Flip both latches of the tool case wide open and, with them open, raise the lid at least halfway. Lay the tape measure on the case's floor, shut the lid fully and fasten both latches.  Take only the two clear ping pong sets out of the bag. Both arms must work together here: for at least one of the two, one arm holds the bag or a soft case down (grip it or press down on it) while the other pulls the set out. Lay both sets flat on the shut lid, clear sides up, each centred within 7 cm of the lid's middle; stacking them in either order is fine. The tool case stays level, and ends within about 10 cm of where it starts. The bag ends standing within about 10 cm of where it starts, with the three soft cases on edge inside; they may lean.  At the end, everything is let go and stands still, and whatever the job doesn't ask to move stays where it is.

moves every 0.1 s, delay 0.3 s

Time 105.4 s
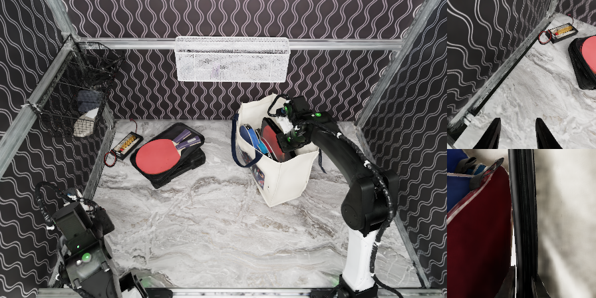C551 R559684403493590543594491533015 L408676332458562566584500554039

R500511496497500499490
R500511496497500499490
R499500490494500502490
R499490484491500504490
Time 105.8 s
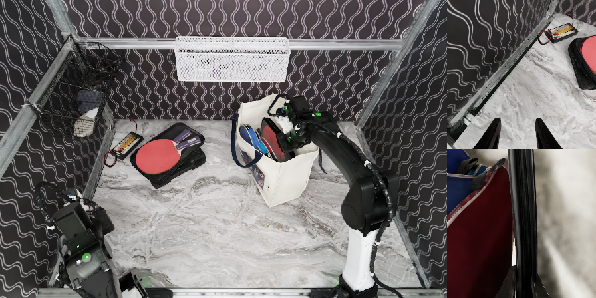C551 R559684403493590542594492533015 L408676332458562566584500554039

R500475483491500505490
R502462483493500504490
R501437487502499503490
R499416493512499503490
R498397496524499505490
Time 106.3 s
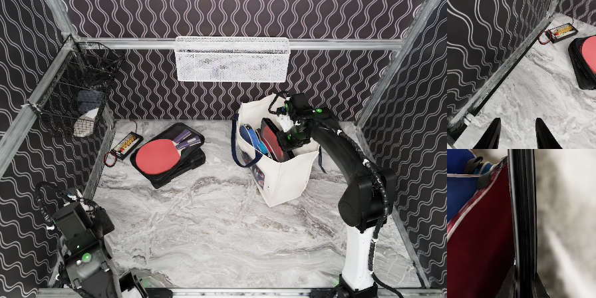C551 R558684402489592537595499532014 L408676332458562566584500554039

R499389495532500506490
R501389486534499506490
R503379481537499507490
R509372476540499508490
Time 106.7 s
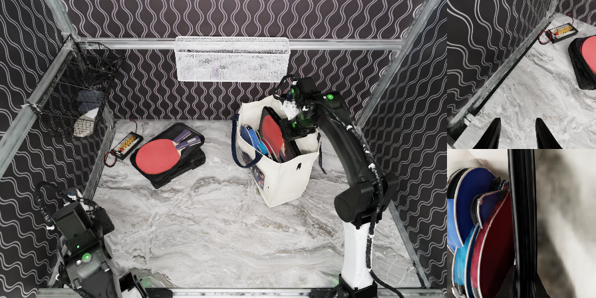C551 R556666400483591539595504531015 L408676332458562566584500554039

R513371472541500509490
R516371468542501509490
R517369467544501510490
R516383471541501509490
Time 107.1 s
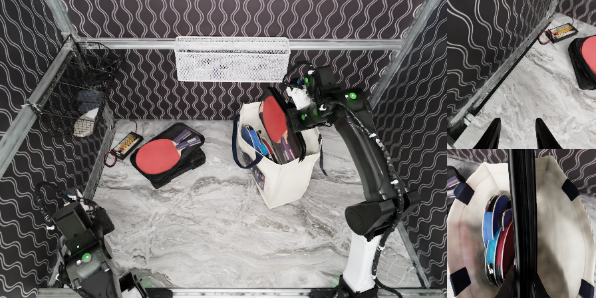C551 R556645394477581555595505532015 L408676332458562566584500554039

R514401477536501507490
R511424488529502504490
R508440496525502503490
R508445499523502502490
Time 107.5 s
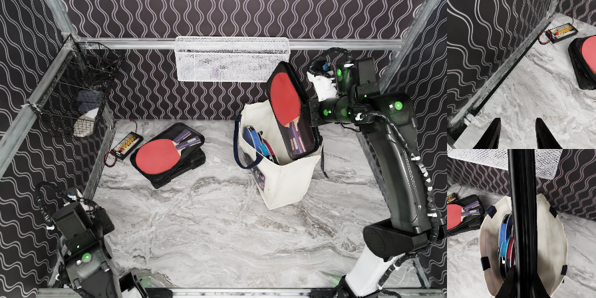C551 R559622384471565571594505534015 L408676332458562566584500554039

R509446499523503502490
R508446499523503502490
R508446499523503502490
R508447499522502502490
R506453501520502502490
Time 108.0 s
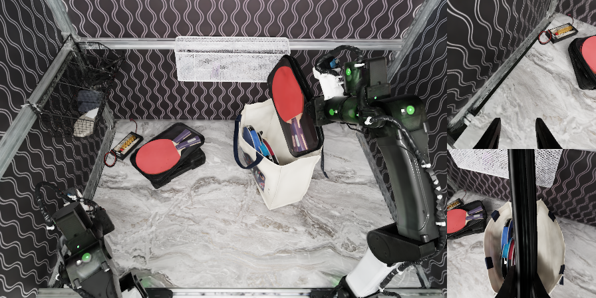C551 R559618382470562573594505534015 L408676332458562566584500554039

R503463504516501502490
R500475508512500502490
R498484509508500501490
R498491508505500501490
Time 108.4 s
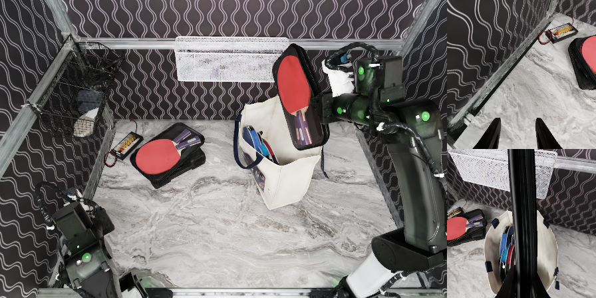C551 R561611380471555579594503533015 L408676332458562566584500554039

R498495505
R498498504
R499501503
R499502502
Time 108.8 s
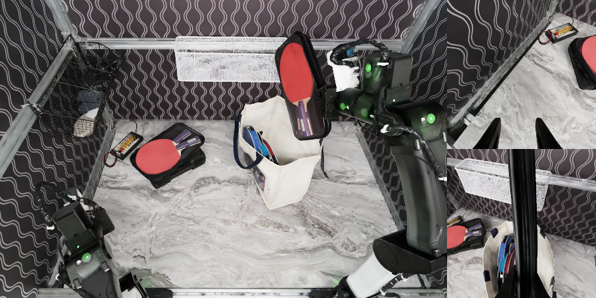C551 R561605381471546584595500533015 L408676332458562566584500554039

R499504502
R499504502
R499504502
R499504502
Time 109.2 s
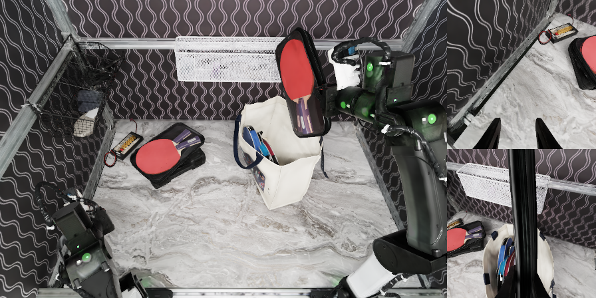C551 R561604382471544585595500533015 L408676332458562566584500554039

R499504501
R500502500
R500502499
hold
hold
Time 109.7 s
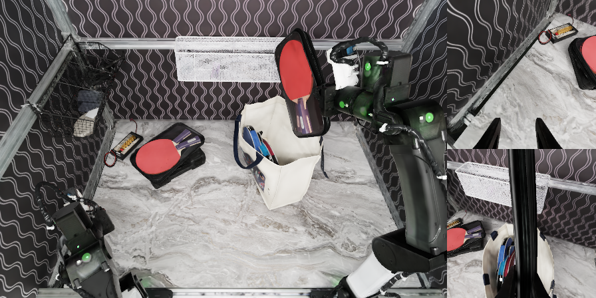C551 R561604382471545584595500533015 L408676332458562566584500554039

R494489490503503511490
R488478482506506522490
R483474476507506526490
R483466473509506527490
R480467478509505529490
R477476483507506531490
R472487491503505531490
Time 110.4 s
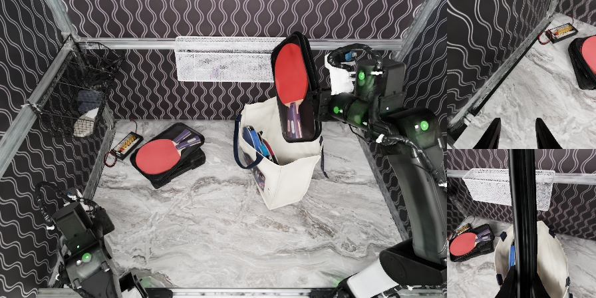C551 R556605378468542585595513530015 L408676332458562566584500554039

R469492497501504530490
R457498504499504535490
R446503506498504539490
R436512507496502539490
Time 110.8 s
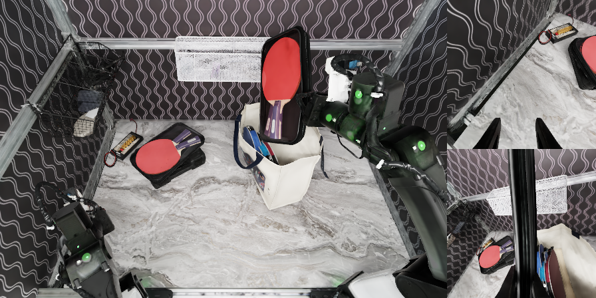C551 R546602372460530587589535528015 L408676332458562566584500554039

R432516508494501538490
R432522513493503535490
R432530515492503532490
R433537514492504530490
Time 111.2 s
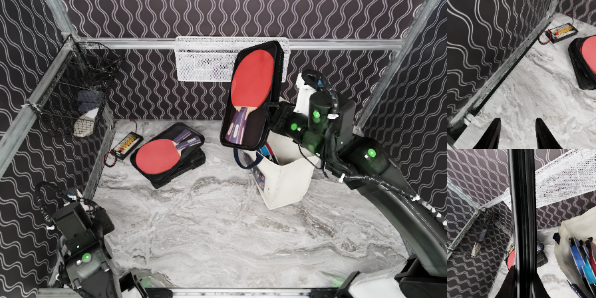C551 R527610372452524585575561525015 L408676332458562566584500554039

R436539513492504529490
R439539513492505529490
R442538513493505530490
R446541514493506530490
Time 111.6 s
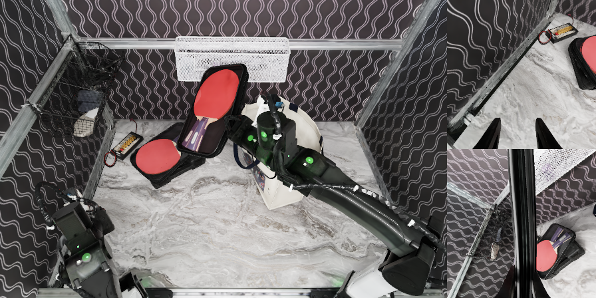C551 R503626376447521582557580516015 L408676332458562566584500554039

R449544514494507529490
R454549516494508529490
R458552517494508529490
R465556519495509528490
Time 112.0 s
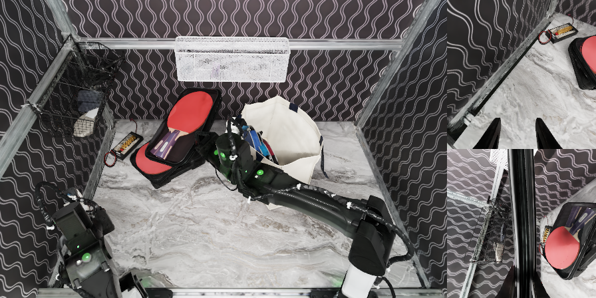C551 R482645379445518581539592506014 L408676332458562566584500554039

R468556521495509527490
R476547522498507523490
R482536522500505519490
R495521522502504514490
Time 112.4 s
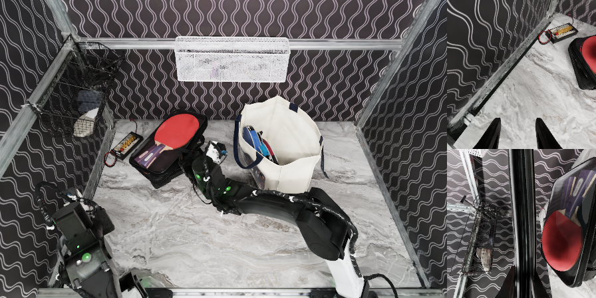C551 R467672384447517583522597494014 L408676332458562566584500554039

R503513524504503510490
R507512520503503506490
R508519515501503502490
R505516509
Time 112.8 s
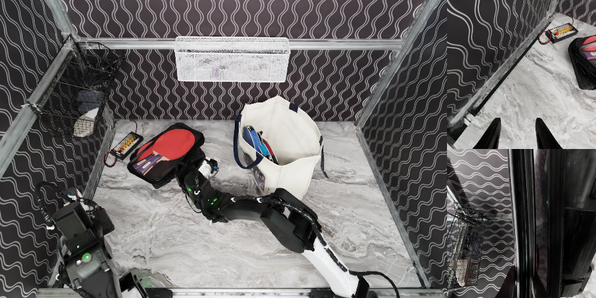C551 R461692389448514585511599490014 L408676332458562566584500554039

R503513504
R503511504
R503510504
R503510504498501498490
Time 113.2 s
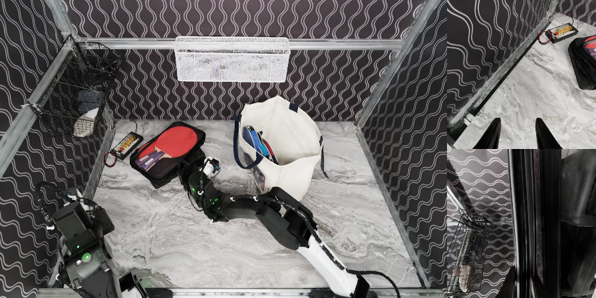C551 R463694393449509586506600493014 L408676332458562566584500554039

R503510504498501498490
R503510504
R503510503
R503509502
R503509502
R503509501
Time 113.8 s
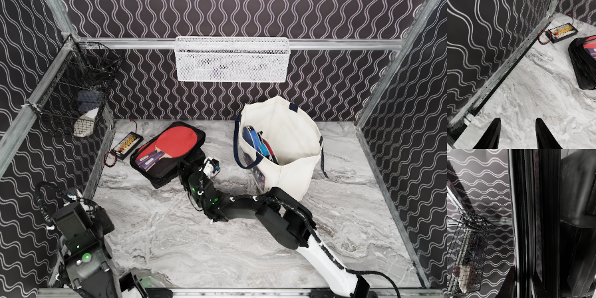C551 R463694393449509586505600493014 L408676332458562566584500554039

R502508501
R502508501
R502508500
R502508501
R502508500
R502507500
R502507500
R502507500
R502507500
R502507500
R502507500
R502507500
R501506500
R501506500
R501504500499500499514
R501503500500500500510
R500501500500500500532
R496491498503498502522
R492486493504497503513
R489486491504496503500
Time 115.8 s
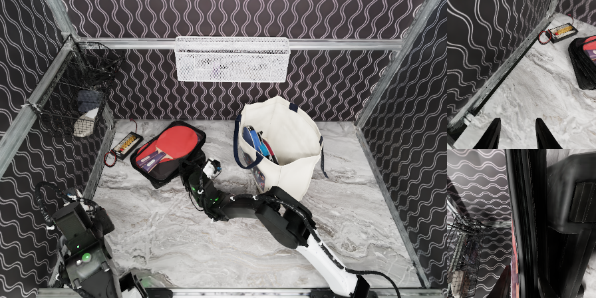C551 R465698395452513587507599489030 L408676332458562566584500554039

R497482479505496504500
R506479467506497505500
R511474454505497503500
R508461447504497503500
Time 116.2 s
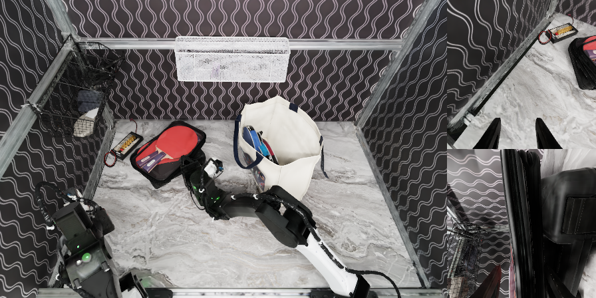C551 R466699396454514588507599488047 L408676332458562566584500554039

R496434448506496505513
R489417453507495507513
R486413463508495509516
R487423469507495509510
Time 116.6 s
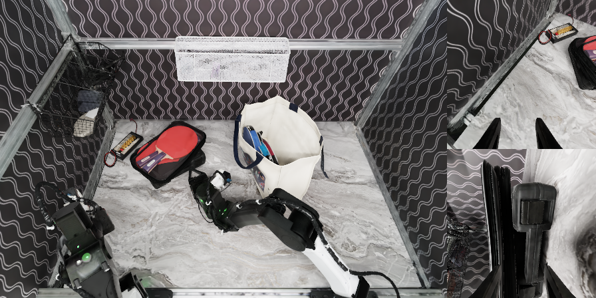C551 R474705385456520588514598484050 L408676332458562566584500554039

R490449477505495506505
R491468483504495503500
R492476486504495503500
R492475487504495503500
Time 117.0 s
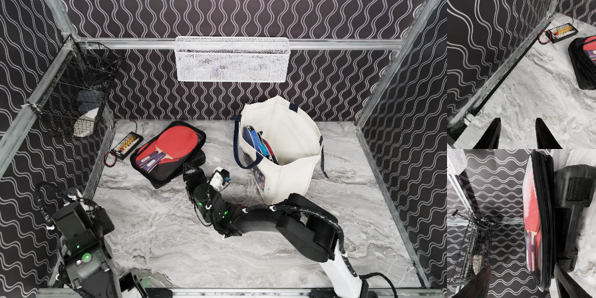C551 R472685377454513588507599489069 L408676332458562566584500554039

R491474487504495504500
R491474487504495504500
R492475488504495504500
R494479491504496503500
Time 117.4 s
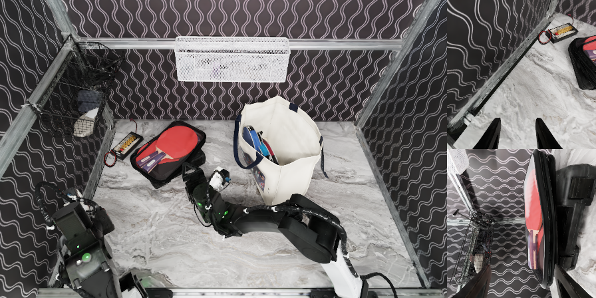C551 R472685376454514588508599489069 L408676332458562566584500554039

R496487495503497502500
R498496498
hold
hold
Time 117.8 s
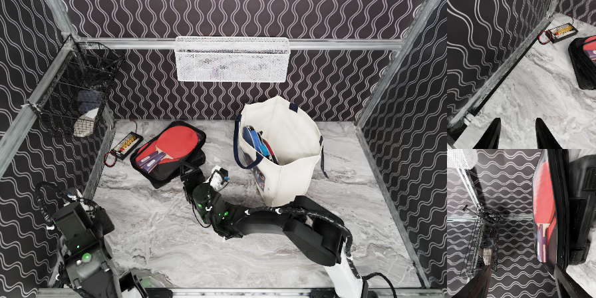C551 R470679373452510587505600492069 L408676332458562566584500554039

hold
hold
hold
hold
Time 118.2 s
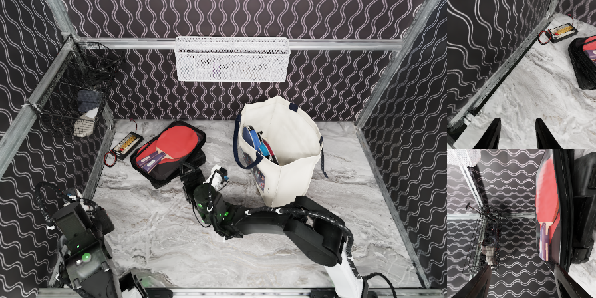C551 R470678373450509586505600493069 L408676332458562566584500554039

hold
hold
hold
hold
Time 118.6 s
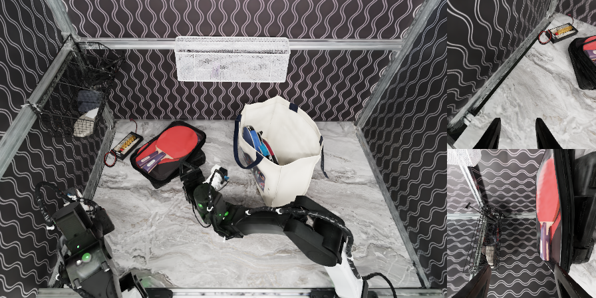C551 R470678373450509586505600493069 L408676332458562566584500554039

hold
hold
hold
hold
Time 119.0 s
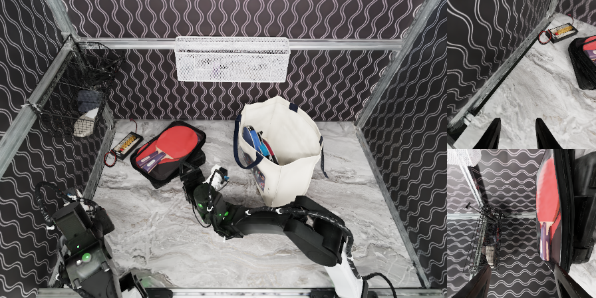C551 R470678373450509586505600493069 L408676332458562566584500554039

hold
hold
hold
hold
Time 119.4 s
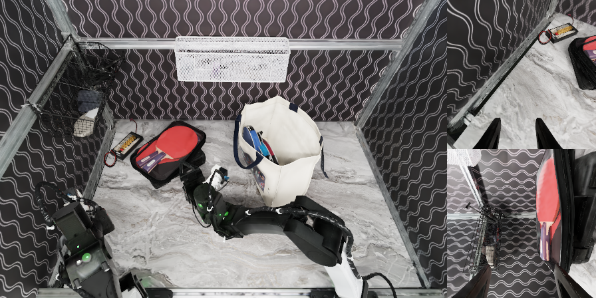C551 R470678373450509586505600493069 L408676332458562566584500554039

done
